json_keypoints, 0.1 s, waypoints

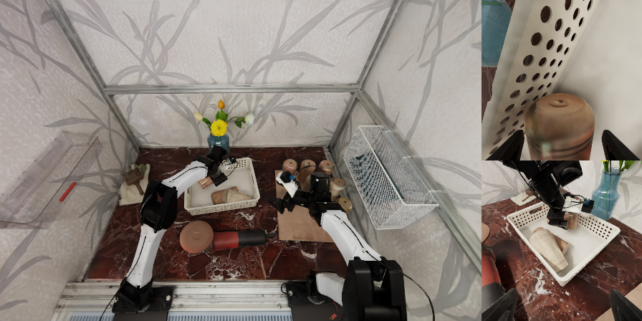R 319 -186 195, 52 76 -39, 82 -57 -2, 93. L 518 66 55, 49 -1 -87, -73 -55 -40, 78. Camera -91 -45 878, 64 -1 -76, -4 -100 -1
{"right": {"points": [256.4, -277.3, 241.6, 273.0, -153.7, 196.3, 365.5, -218.6, 194.2]}, "left": {"points": [459.2, 66.9, 159.6, 482.0, 38.9, 35.1, 553.6, 92.6, 74.6]}}

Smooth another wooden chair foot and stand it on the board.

{"right": {"points": [256.5, -276.6, 241.6, 273.0, -152.9, 195.9, 366.4, -218.9, 194.2]}, "left": {"points": [461.5, 76.1, 142.0, 483.3, 48.5, 17.4, 554.7, 102.3, 56.0]}}
